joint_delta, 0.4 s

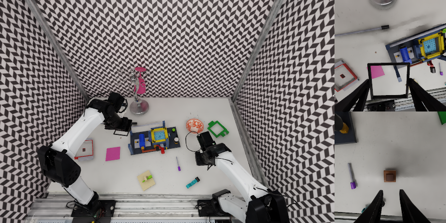R joints 18 65 41 -51 4 14, 212 -245 76, 26 2 -97, 7 -100 0, 36. L joints -20 98 96 -74 -1 -10, 344 187 185, 22 -6 -97, -16 -99 3, 78. Camera -107 -60 880, 63 0 -77, 0 -100 -1

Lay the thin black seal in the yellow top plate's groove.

R497499496506493492501 L436588585491459371489
